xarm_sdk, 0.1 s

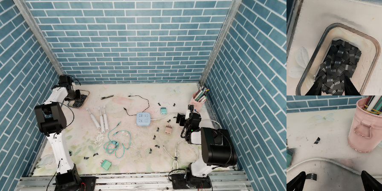R 377 -348 62, 88 -10 -47, -12 -99 -1, 92. L 547 429 67, 46 10 -88, 22 -98 0, 36. Camera -133 -47 881, 65 -2 -76, -3 -100 0
right.set_servo_cartesian([377.2, -347.9, 62.3, -178.9, -62.2, -7.7])
right.set_gripper_position(850)
left.set_servo_cartesian([546.6, 428.8, 67.0, -179.9, -27.9, 12.5])
left.set_gripper_position(334)

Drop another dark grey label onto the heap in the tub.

right.set_servo_cartesian([377.2, -347.9, 62.3, -178.9, -62.3, -7.7])
left.set_servo_cartesian([479.7, 420.3, 108.8, -180.4, -22.2, 14.5])
left.set_gripper_position(327)
